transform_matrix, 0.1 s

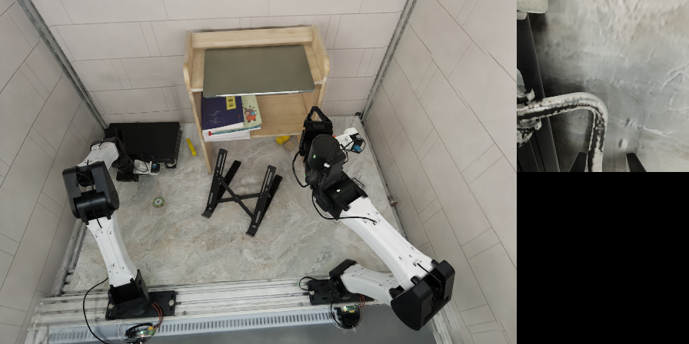R 350 -219 413, 99 -13 3, -3 -2 100, 52. L 474 400 16, 21 0 -98, -98 4 -21, 25. Camera -182 -38 956, 56 -4 -83, -7 -100 0
right matrix: 0.125 -0.031 0.992 0.350 0.992 -0.017 -0.126 -0.219 0.021 0.999 0.028 0.413; gripper: 0.052
left matrix: -0.041 -0.977 0.210 0.474 -0.999 0.043 0.002 0.400 -0.011 -0.209 -0.978 0.016; gripper: 0.025

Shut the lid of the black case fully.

right matrix: 0.125 -0.031 0.992 0.350 0.992 -0.015 -0.125 -0.219 0.019 0.999 0.029 0.413
left matrix: -0.040 -0.977 0.210 0.463 -0.999 0.041 0.002 0.401 -0.010 -0.210 -0.978 0.015; gripper: 0.024
